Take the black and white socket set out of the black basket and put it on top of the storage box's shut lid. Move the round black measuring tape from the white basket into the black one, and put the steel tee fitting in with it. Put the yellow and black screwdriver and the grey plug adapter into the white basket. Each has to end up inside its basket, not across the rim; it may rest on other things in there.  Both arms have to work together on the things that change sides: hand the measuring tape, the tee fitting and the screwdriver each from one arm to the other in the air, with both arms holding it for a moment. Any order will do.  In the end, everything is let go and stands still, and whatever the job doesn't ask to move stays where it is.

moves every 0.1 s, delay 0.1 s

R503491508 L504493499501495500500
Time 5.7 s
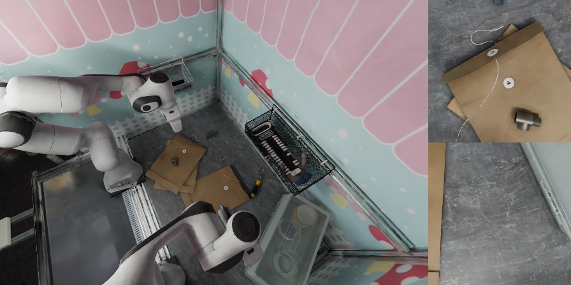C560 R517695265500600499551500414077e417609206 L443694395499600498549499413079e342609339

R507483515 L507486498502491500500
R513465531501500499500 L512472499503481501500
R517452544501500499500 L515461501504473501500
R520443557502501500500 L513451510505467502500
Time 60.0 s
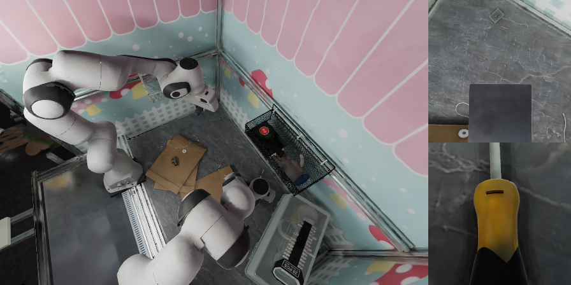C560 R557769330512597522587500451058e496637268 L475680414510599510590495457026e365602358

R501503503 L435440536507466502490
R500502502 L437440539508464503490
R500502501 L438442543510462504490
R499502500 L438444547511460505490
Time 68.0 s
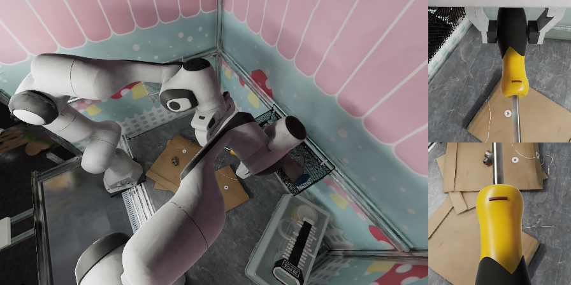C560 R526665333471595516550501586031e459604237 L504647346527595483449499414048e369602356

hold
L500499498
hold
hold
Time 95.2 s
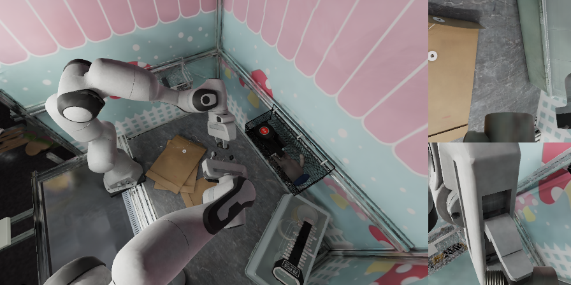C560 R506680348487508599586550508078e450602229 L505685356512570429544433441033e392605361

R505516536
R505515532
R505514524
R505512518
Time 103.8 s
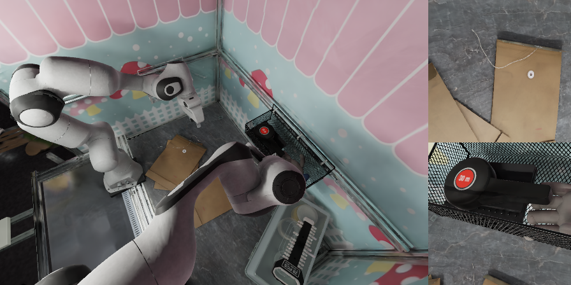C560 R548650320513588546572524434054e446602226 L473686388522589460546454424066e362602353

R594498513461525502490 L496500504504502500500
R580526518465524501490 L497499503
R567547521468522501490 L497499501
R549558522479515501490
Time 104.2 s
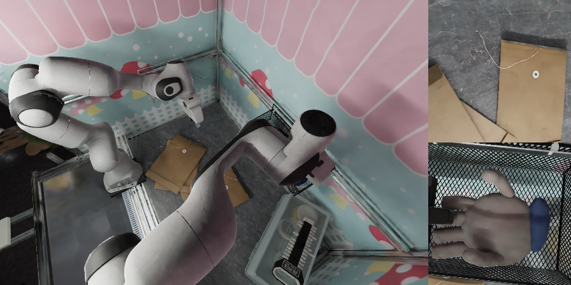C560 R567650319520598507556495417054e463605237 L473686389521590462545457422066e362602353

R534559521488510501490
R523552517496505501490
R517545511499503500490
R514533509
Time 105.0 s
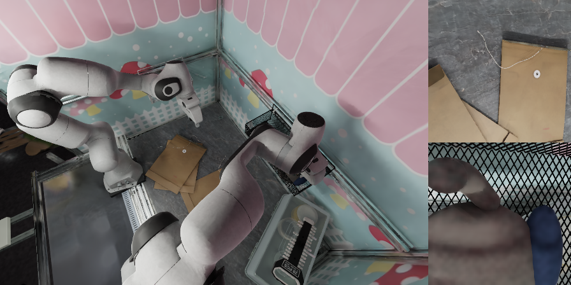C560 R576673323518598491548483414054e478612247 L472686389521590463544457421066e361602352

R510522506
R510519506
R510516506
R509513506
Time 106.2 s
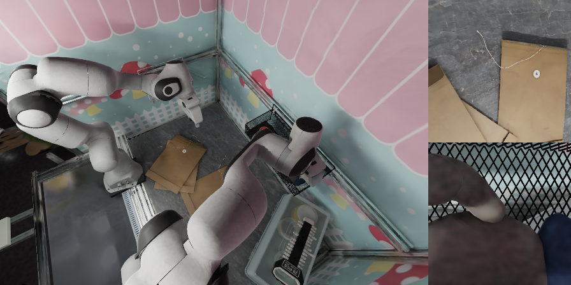C560 R579679324519598491546483413054e480614248 L472686389521590463544457421066e361602352

hold
hold
hold
hold
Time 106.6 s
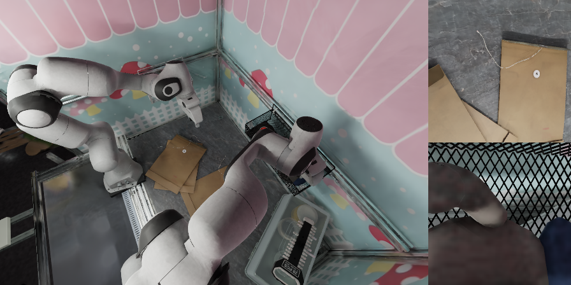C560 R579679325519598491546483413054e480614249 L472686389521590463544457421066e361602352

hold
R499500499500500500519
R499500499500500500519
R499500499500500500518
hold
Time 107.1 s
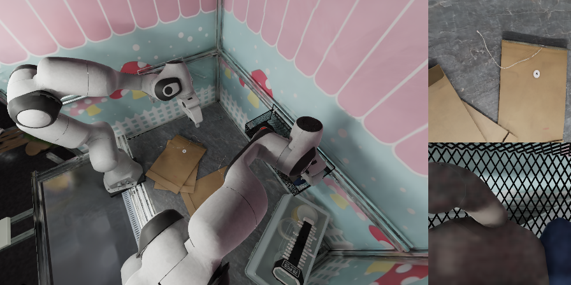C560 R579679325519598491546483413074e480614249 L472686389521590463544457421066e361602352

hold
hold
hold
hold
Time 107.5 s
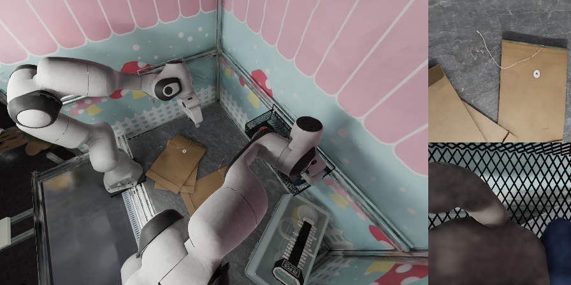C560 R579679325519598491546483413070e480614249 L472686389521590463544457421066e361602352

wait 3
R498493500
R496487500
R493468502
R489451503
R483436502
R478428500
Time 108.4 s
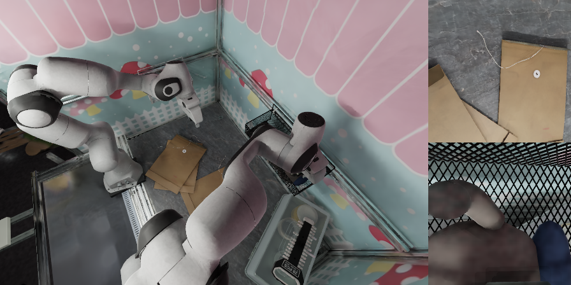C560 R578670325520598491546482413070e478613248 L472686389521590463544457421066e361602352

R468430487
R460434475
R460447470
R461459470501498503500
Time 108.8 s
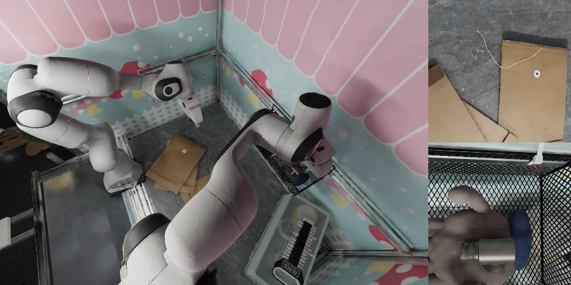C560 R572652322522597490544481412070e473610246 L472686389521590463544457421066e361602352

R470478478501498504500
R479493485501497504500
R487503491502497504500
R491506494502497504500
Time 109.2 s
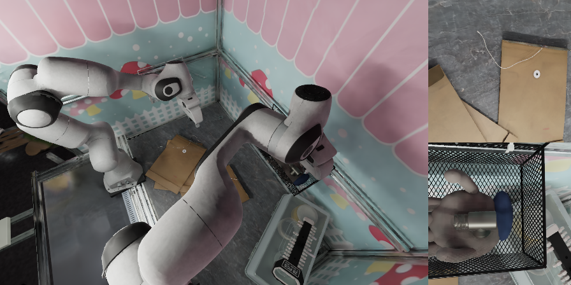C560 R566643317522597489544480412070e467607241 L472686389521590463544457421066e361602353

R492505495502497504500
R493502496502497504500
R494500496502498502500
R494498497
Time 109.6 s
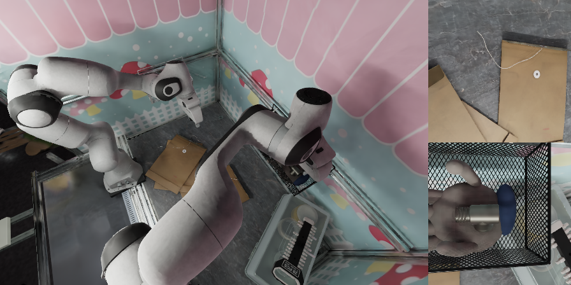C560 R565644316519598490546482413070e466606241 L472686389521590463544457421066e361602353

R495498498
R497499500
hold
R501501502
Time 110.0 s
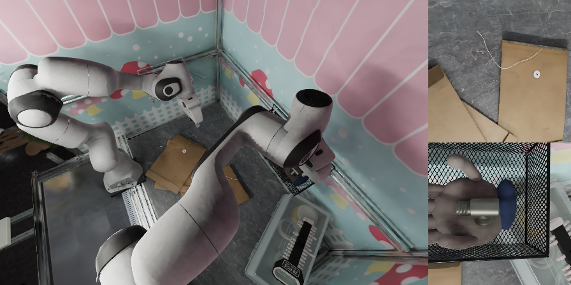C560 R563643315519598491546483413070e465606240 L472686389521590463544457421066e361602353

R502501502
R502501502
R502500502
R502500502
R502500501
R502500501
R502500501
R502500502
R502500502
R502500502
R502500502
R502500502
R502500502
R502500502
R502500501
hold
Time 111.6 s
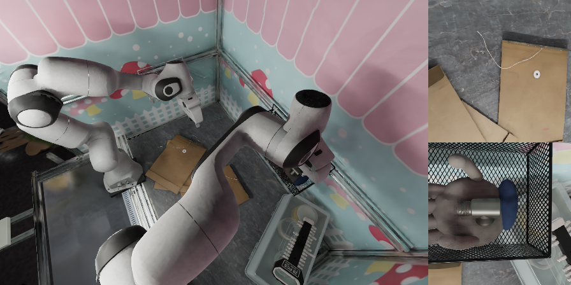C560 R564644316519598491546483413070e465606240 L472686389521590463544457421066e361602353

hold
hold
hold
hold
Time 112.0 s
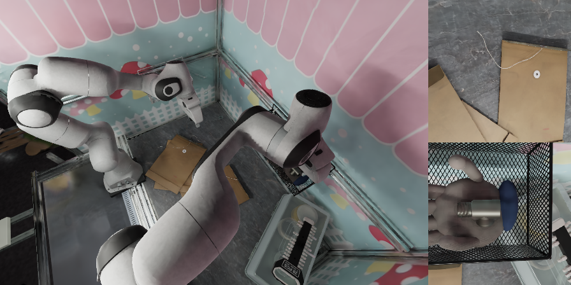C560 R564644316519598491546483413070e465606240 L472686389521590463544457421066e361602353

done
